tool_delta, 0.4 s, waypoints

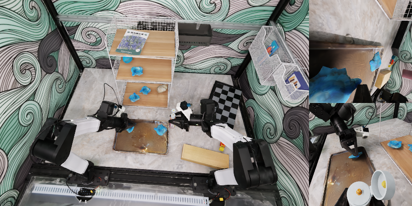R 92 735 401, -93 29 21, 26 16 95, 28. L -111 832 418, 77 60 20, 57 -80 18, 0. Camera 894, 1 83 56, 100 -1 0

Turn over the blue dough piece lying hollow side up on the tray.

R500500500500500500472 L503487515504502499500
